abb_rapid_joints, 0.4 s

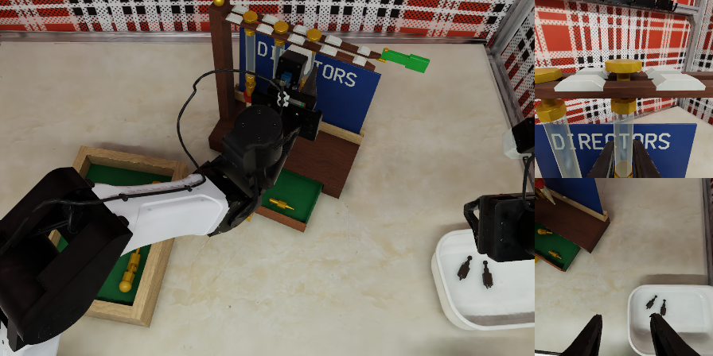R joints -1 48 63 -68 -5 -5, 214 -297 253, 60 7 -80, 8 -100 -3, 42. L joints -47 120 73 51 -22 2, 453 -85 234, 91 -42 5, -42 -91 -1, 14. Camera -6 0 755, 47 -4 -88, -2 -100 3
T_ROB_R: MoveAbsJ [-1.3,48.1,62.9,-68.1,-4.9,-5.1], vmax, fine, tool0;
T_ROB_R: g_MoveTo 41.9;
T_ROB_L: MoveAbsJ [-46.9,120.2,72.8,50.7,-21.9,2.4], vmax, fine, tool0;
T_ROB_L: g_MoveTo 13.8;

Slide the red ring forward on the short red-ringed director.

T_ROB_R: g_MoveTo 41.7;
T_ROB_L: MoveAbsJ [-46.8,120.0,72.7,51.8,-21.9,2.1], vmax, fine, tool0;
T_ROB_L: g_MoveTo 0.0;
